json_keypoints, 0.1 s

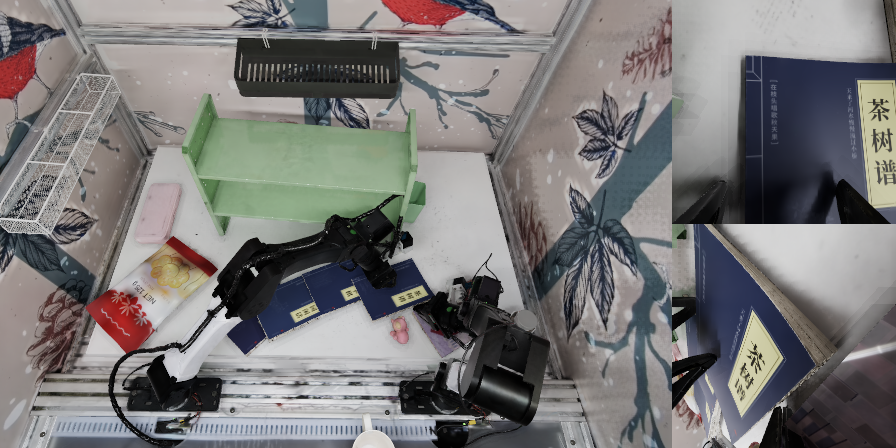R 209 -268 16, 43 57 -70, -43 -55 -71, 0. L 307 -188 23, 1 -51 -86, -91 -36 20, 74. Camera -163 -42 978, 55 -1 -84, 1 -100 2
{"right": {"points": [157.4, -336.3, 99.9, 213.1, -262.2, 23.1, 204.5, -273.2, 8.8]}, "left": {"points": [305.0, -126.5, 126.1, 264.0, -204.9, 32.4, 349.6, -170.8, 13.5]}}

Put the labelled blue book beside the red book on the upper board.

{"right": {"points": [157.9, -335.2, 95.8, 212.0, -263.0, 16.2, 202.9, -274.2, 2.4]}, "left": {"points": [301.6, -128.9, 118.9, 261.9, -207.0, 24.2, 347.6, -171.2, 6.1]}}
